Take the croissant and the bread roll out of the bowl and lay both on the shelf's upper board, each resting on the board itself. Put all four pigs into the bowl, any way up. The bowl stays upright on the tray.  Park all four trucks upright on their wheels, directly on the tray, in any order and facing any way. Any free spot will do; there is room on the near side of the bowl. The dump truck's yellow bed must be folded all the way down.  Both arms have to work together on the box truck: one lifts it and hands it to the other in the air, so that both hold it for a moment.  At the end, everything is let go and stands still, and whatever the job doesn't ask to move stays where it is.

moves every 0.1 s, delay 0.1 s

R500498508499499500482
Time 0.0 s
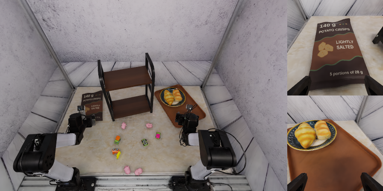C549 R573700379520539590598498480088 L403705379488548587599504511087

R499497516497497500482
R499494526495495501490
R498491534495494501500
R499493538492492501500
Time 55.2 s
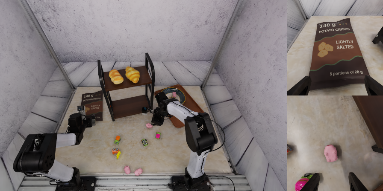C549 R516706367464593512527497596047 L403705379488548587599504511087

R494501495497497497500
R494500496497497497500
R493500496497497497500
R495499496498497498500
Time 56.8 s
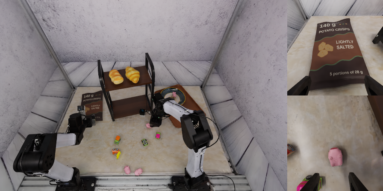C549 R514708366468594506522501597047 L403705379488548587599504511087

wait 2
R497502502504495500511
R494506502507490500511
R492511503508487500506
R492516502509486500500
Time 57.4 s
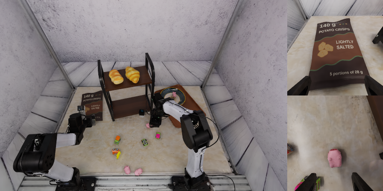C549 R513709367467594508517498598057 L403705379488548587599504511087

R493520501506489499500
R494521501504492499500
R495520501502495499500
R497520500
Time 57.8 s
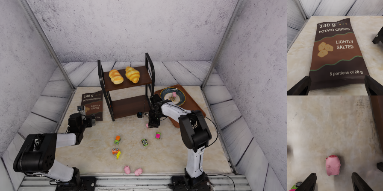C549 R510711367466594511507491599057 L403705379488548587599504511087

R499520499
R498520498
R498520497
R498520496
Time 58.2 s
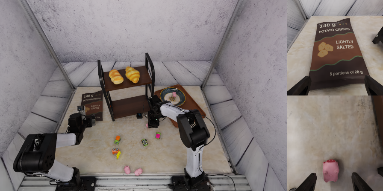C549 R509714368466593512505489599057 L403705379488548587599504511087

R500517496
R501514496
R502512496
R502511496
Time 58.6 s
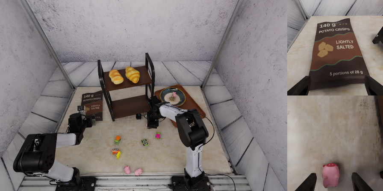C549 R508716369466593512504489599057 L403705379488548587599504511087

R502512495
R502512495
R502510496
R501506497
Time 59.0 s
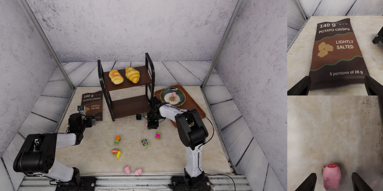C549 R509718368467594511504490599057 L403705379488548587599504511087

hold
hold
hold
hold
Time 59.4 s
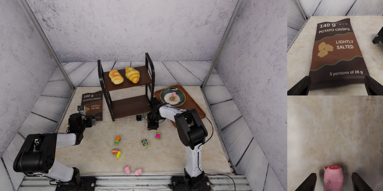C549 R509719367467594510504491599057 L403705379488548587599504511087

R500500500500501500460
R500501500500501500460
R500501500500501500478
hold
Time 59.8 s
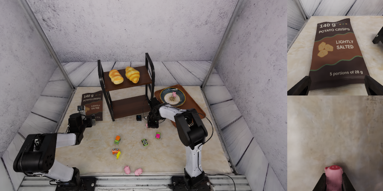C549 R509719367467594510505491599021 L403705379488548587599504511087

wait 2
R500500500500500500506
hold
R500489500501500501500
R500477500501501501500
R506466503504506505500
R511455506508511508500
R520450511511515512500
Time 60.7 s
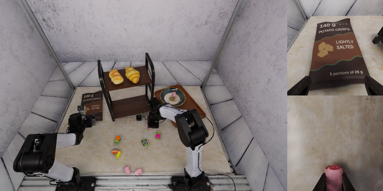C549 R509716367467594511507491599021 L403705379488548587599504511087

R529453516512519514500
R534461520511521515500
R534466521510521516500
R532469523509521517500
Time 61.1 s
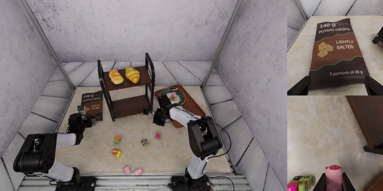C549 R519705370462588527528483595021 L403705379488548587599504511087

R532470525509521517500
R531472529508521517500
R531473531508521517500
R528474535507521517500
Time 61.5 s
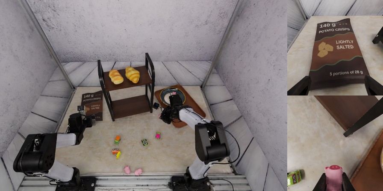C549 R531701376459582541551484584021 L403705379488548587599504511087

R527476537506522516500
R523480542504522515500
R520484547503523514500
R518485553503524513500
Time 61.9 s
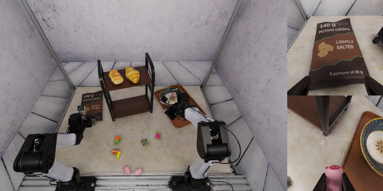C549 R540699385461577551571490569021 L403705379488548587599504511087

R517485555503525512500
R518486557503527510500
R519488557502528509500
R519491557501529507500
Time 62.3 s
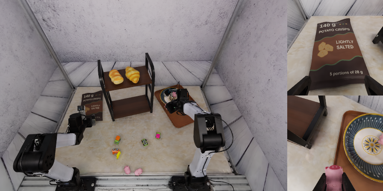C549 R544700398466575557586500551021 L403705379488548587599504511087

R518493556501529506500
R516495555500529504500
R516497552499529503500
R513500550498528501500
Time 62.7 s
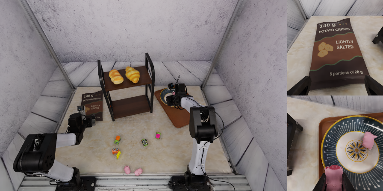C549 R549702416481575563597506522021 L403705379488548587599504511087

R513503547497529500500
R514506542497527499500
R514509536496526498500
R513505521497519498500
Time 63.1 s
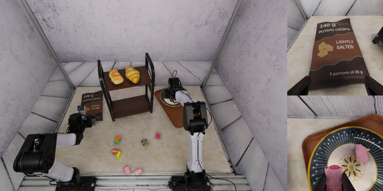C549 R550705429494577563600506501021 L403705379488548587599504511087

R512504516498516497500
R511504514498514497500
R509499515500511497500
R507503513500510497500
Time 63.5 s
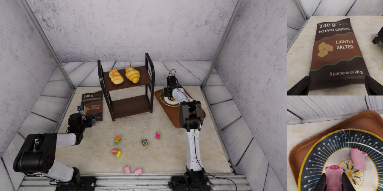C549 R552708435505580560599504486021 L403705379488548587599504511087

R507506508500510497500
R506504509501509497500
R506504508501507497500
R506502507502505498500
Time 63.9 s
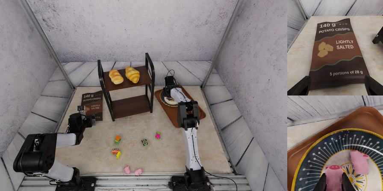C549 R552712436511581558598502479021 L403705379488548587599504511087

R505500507503503498500
R505500507503502498500
R504503507503502498500
R504503507503502498500
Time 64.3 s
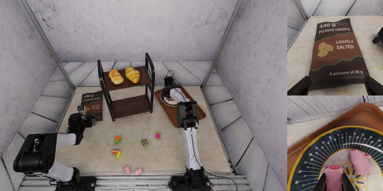C549 R553714436512581557597501477021 L403705379488548587599504511087

R504503507503502498500
R504501507503502499500
R503500506503501499500
R503500506503501499500
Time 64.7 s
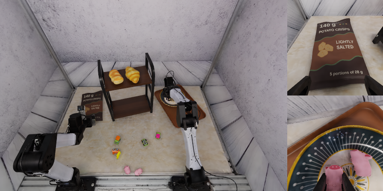C549 R553715436513581557597501476021 L403705379488548587599504511087

R503500506503501498500
R503500505502501498500
R503501503
R502500502
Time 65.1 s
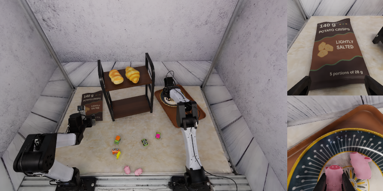C549 R553715437514580558597501476021 L403705379488548587599504511087

R501498502
R501498501
R501498501
R501498501
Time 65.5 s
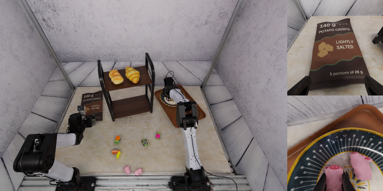C549 R553715438515580559597500475021 L403705379488548587599504511087

R501498501
hold
R500498501
hold
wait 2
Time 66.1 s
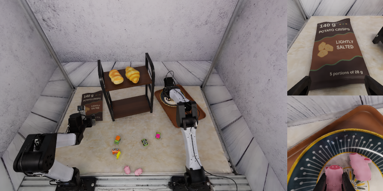C549 R553715438515579559597500475021 L403705379488548587599504511087

hold
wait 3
R499499499500500501528
R499499499500500501528
R498486495500499501517
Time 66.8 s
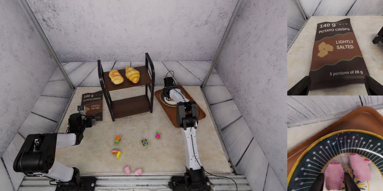C549 R553715438515579559597500475040 L403705379488548587599504511087

R498473491
R495466479499493501500
R493458468500488502500
R493459472501488502500
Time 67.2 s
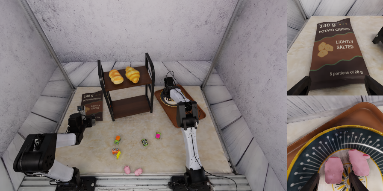C549 R553714434514582556597499478048 L403705379488548587599504511087

R490462472503486503500
R488470470503483503500
R488481461500482502500
R488478461502480502500
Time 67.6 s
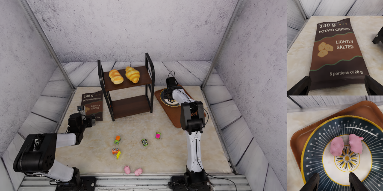C549 R550707423505583555600500491048 L403705379488548587599504511087

R488474463504479502500
R489475466505480502500
R489475466505479502500
R490478464505479502500
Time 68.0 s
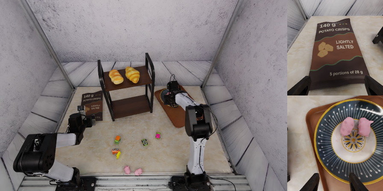C549 R547704410494584553600501510048 L403705379488548587599504511087

R491482465504481501500
R490483463504480501500
R489483462504478501500
R490486465504480501500
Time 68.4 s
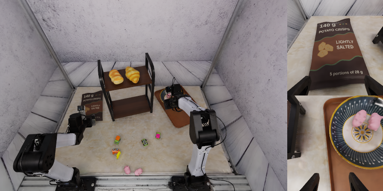C549 R545701399484584551596501528048 L403705379488548587599504511087

R489486462503479500500
R488488458503478499500
R489490461502480499500
R488491457501479499500
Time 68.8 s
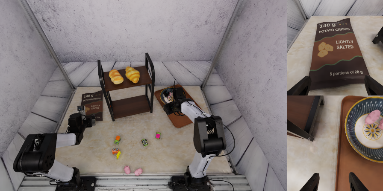C549 R542698388476584549589498546048 L403705379488548587599504511087

R485493455501478499500
R486496457500480499500
R485496455499479499500
R482496453499477498500
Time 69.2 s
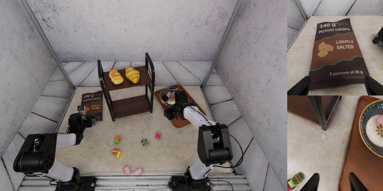C549 R540695377470584545578495562048 L403705379488548587599504511087

R483498457499480499500
R480499454498478498500
R479499452498477498500
R481501457498480498500
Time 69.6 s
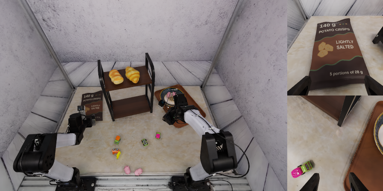C549 R536694368465585540566492575048 L403705379488548587599504511087

R480501455498479498500
R478501454498478497500
R481502459497482498500
R480502456497481498500
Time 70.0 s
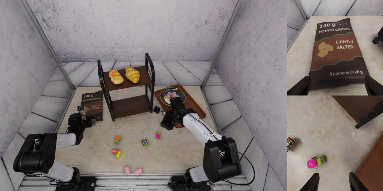C549 R529693358462586533549489587048 L403705379488548587599504511087

R481502453496480497500
R484503458496483497500
R483502455496481496500
R485504453496481495500
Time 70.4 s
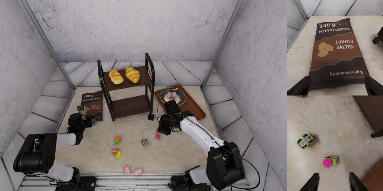C549 R522692348460588525531488594048 L403705379488548587599504511087

R489505459496484496500
R488505456495483495500
R488507454495482494500
R491506459495484494500
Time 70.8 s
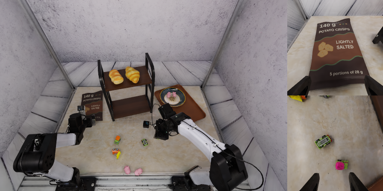C549 R516692338460590516513488598048 L403705379488548587599504511087

R489506457495483494500
R489507456495483493500
R491506462496485494500
R489506460495484494500
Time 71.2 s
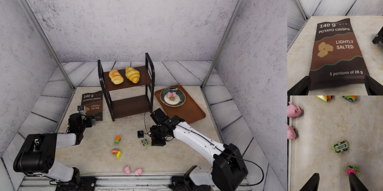C549 R510694327463593506493490599048 L403705379488548587599504511087

R488507461495484494500
R490507465495486494500
R487508464494485494500
R486508464494484493500
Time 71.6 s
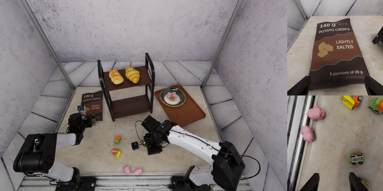C549 R505696316468595497475495597048 L403705379488548587599504511087

R487507468495486494500
R488510468494486494500
R492510472494488495500
R492510474494489495500
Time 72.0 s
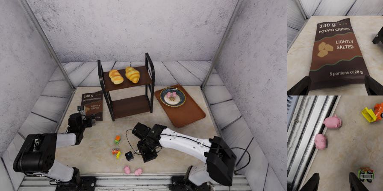C549 R499699307475596489459500591048 L403705379488548587599504511087

R493508475495490496500
R497503482496493498500
R499504486496495498500
R500506488496496499500
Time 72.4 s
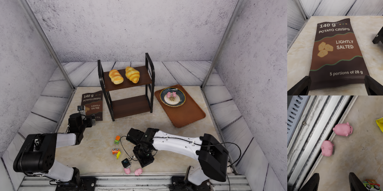C549 R496702302480597485450504587048 L403705379488548587599504511087

R500508488496496498500
R499507488496496499500
R500507488495496499500
R500507488495496499500
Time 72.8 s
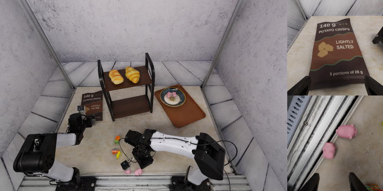C549 R495705301483597483448506585048 L403705379488548587599504511087

R500507487495496499500
R501505488495496500500
R501503489496497500500
R503501490496498500500
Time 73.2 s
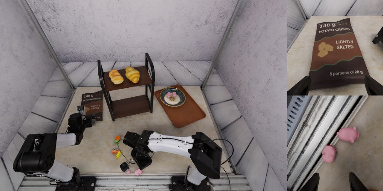C549 R494707300484597482446506584048 L403705379488548587599504511087

R504501490496499500500
R504501491496499500500
R504501491496499500500
R505501491496499499500
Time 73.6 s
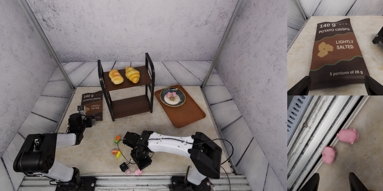C549 R493707299483597482445506583048 L403705379488548587599504511087

R505502493497499499500
R505501495
R505500497
R503499498
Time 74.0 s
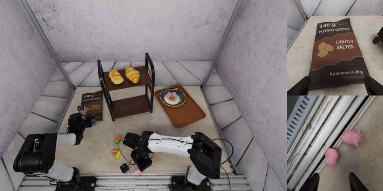C549 R494707298483596479444509583048 L403705379488548587599504511087

R502499499
R501499500
hold
hold
hold
